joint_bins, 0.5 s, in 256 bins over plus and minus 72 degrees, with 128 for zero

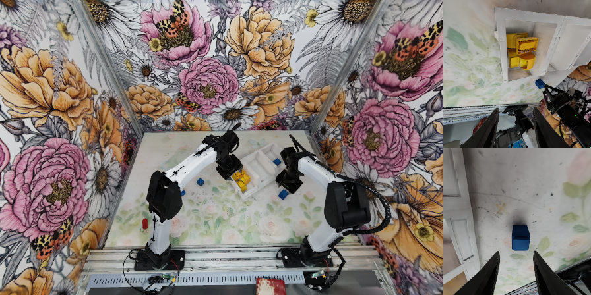R joints 8 96 67 -62 -1 56, 283 -262 70, -2 1 -100, -74 -67 1, 50. L joints -38 115 108 -68 21 -72, 308 -18 166, -2 -44 -90, 52 -77 36, 50. Camera -136 54 887, 65 -1 -76, -2 -100 0

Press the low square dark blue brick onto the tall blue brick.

164 137 155 129 129 109 137 146 91 85 131 114 150 137
